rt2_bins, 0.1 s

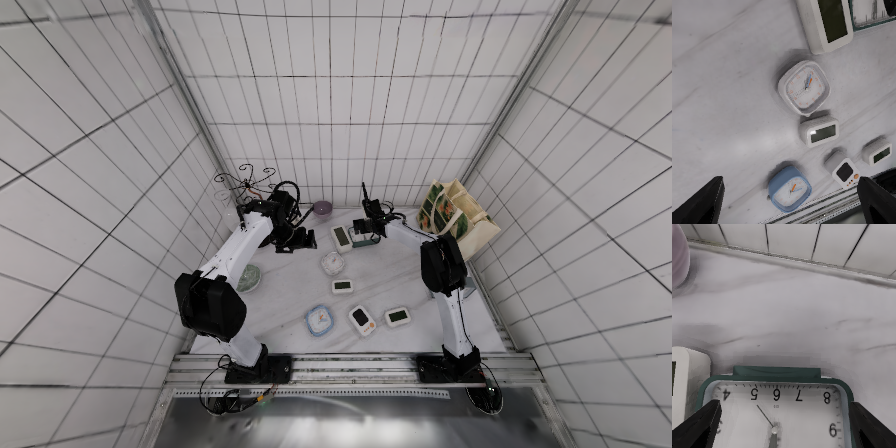R 556 -83 78, 65 13 -75, 21 -98 1, 93. L 340 178 203, 12 -36 -93, -6 -93 35, 92. Camera -54 60 800, 65 0 -76, 0 -100 0

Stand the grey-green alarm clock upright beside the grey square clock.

0 128 128 128 128 128 128 0 128 128 128 128 128 128 0
